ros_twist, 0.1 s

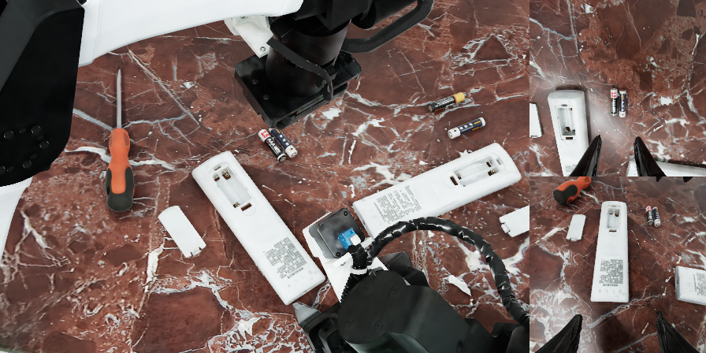R 145 -21 51, 55 52 -65, 71 -70 4, 69. L 316 58 87, 14 14 -98, 71 -70 0, 31. Camera -107 -4 700, 49 10 -87, 19 -98 0

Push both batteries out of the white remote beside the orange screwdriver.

right_twist: {linear: {x: -0.003, y: -0.001, z: -0.009}, angular: {x: -0.04, y: 0.01, z: 0.02}}
right_gripper: {position: 0.070}
left_twist: {linear: {x: -0.005, y: 0.002, z: 0.001}, angular: {x: 0.00, y: 0.00, z: 0.00}}
left_gripper: {position: 0.032}
